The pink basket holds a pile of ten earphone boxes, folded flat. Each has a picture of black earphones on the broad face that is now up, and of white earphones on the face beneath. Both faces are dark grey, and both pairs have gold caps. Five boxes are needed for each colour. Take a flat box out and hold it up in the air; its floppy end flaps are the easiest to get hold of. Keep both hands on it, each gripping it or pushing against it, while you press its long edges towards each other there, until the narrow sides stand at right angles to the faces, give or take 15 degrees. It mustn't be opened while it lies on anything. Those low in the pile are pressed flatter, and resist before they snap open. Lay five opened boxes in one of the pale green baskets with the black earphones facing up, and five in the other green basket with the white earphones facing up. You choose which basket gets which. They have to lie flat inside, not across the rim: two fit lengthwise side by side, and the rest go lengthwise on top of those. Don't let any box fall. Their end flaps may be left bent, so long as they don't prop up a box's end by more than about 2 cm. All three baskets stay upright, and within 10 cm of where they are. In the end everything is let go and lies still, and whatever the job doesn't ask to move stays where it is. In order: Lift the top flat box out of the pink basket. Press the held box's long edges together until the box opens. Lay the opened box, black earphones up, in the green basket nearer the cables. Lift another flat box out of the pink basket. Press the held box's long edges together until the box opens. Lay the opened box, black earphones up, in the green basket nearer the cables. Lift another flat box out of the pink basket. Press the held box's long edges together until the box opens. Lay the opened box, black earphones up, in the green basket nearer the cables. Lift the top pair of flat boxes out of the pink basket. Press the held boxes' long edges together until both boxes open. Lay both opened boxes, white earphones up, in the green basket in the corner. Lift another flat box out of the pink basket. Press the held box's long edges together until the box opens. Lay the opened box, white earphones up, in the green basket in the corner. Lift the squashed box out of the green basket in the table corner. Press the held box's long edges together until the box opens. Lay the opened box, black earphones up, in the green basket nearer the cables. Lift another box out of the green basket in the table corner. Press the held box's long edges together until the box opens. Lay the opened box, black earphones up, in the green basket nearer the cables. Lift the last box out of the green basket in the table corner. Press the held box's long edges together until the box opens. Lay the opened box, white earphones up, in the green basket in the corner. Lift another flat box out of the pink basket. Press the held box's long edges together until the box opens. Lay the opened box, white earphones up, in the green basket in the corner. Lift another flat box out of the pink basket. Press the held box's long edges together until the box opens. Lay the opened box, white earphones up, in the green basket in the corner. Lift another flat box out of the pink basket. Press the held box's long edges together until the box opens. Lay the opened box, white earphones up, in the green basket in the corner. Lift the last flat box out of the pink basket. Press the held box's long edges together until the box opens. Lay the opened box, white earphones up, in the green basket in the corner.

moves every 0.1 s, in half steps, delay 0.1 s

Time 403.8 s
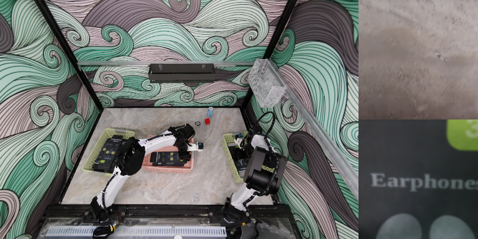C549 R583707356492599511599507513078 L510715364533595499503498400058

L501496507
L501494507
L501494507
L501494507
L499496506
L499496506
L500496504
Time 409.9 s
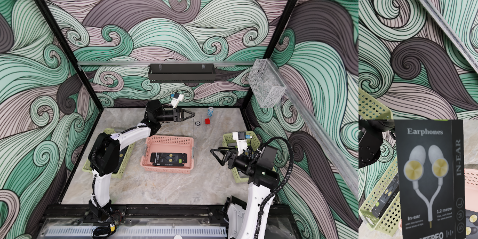C549 R533641335424522561557567547078 L516635380599491495489423437058

R496488500506496501500 L495472488507500492500
R497492501 L495474488507500492500
R498494499 L496474491507500495500
L495480493506498497500
L497482494
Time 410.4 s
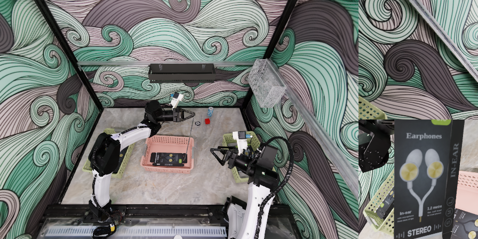C549 R532640335423520560556567550078 L516634379599488494487424437058

L496482495
L497482496
L498488499
L499496502
L500502504
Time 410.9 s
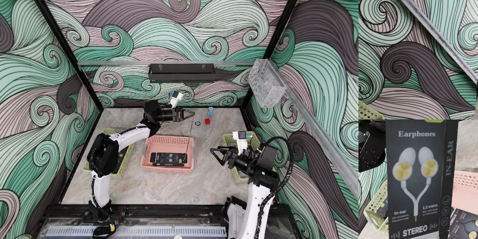C549 R532640335423520560556567550078 L515631377599487494486425435058

L500504504
L501504503
L501504503
L501504503
hold
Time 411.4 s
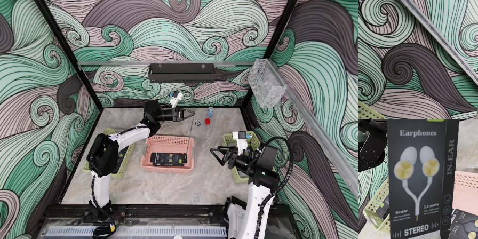C549 R532640335423520560556566550078 L515631378599487494486426435058

hold
hold
hold
R488504509497502501516
R477510517497502501516
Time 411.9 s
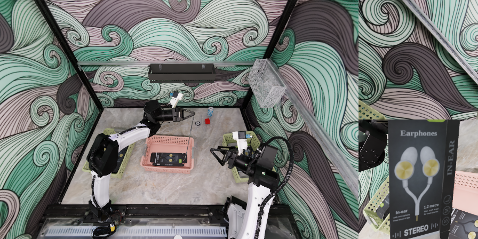C549 R532640335422520560556566551081 L516631378599487494487425435058

R461520533497504501509
R457522554496510503500
R446524577496518503500
R439520594500524504500
R443514603503530504500
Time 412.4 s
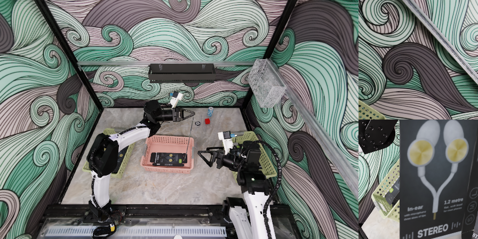C549 R518645337417523550551567554092 L516631378599487494487425435058

R452510608504536502500
R465506604506536501500
R472502592509534500500
R485500576510528503500
R493498562511520506500
